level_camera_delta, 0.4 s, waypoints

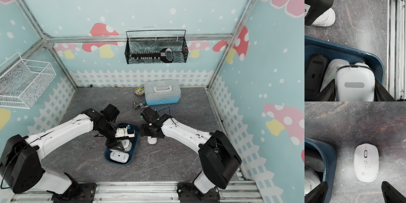R -12 705 329, -22 94 26, 97 23 0, 86. L -156 676 252, 47 86 -20, 3 -25 -97, 55. Camera 797, 0 78 63, 100 0 0

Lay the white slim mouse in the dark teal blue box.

R513529494498501472501 L491529483525526520460
